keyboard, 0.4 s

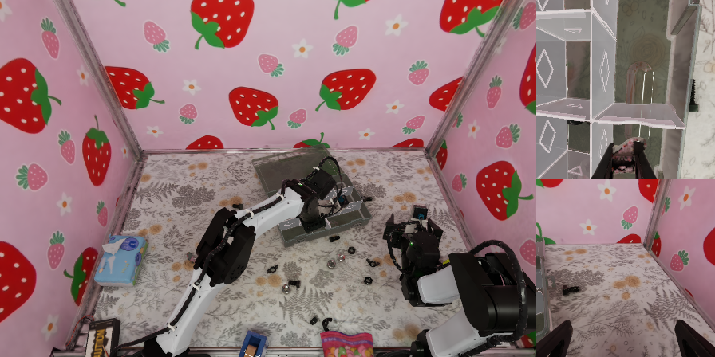R 398 785 484, 29 22 93, 96 -12 -27, 96. L 127 852 523, 24 93 26, 31 18 -93, 20. Camera 900, -2 77 64, 100 2 0

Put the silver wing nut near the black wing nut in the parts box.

L> f1 z15
